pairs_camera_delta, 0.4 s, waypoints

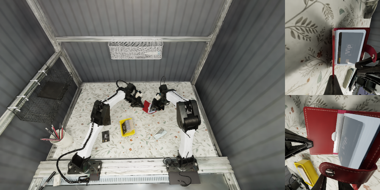R 80 111 961, -52 50 69, 84 43 33, 16. L 2 96 1003, 75 53 39, 62 -37 -70, 2. Camera 886, -1 -63 -78

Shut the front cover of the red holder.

R: position x=+1 y=-3 z=-4 rotation rx=-0.1 ry=+0.0 rz=+0.0 grip=+1 | L: position x=-2 y=+10 z=+6 rotation rx=-1.0 ry=-1.9 rz=+1.6 grip=-2
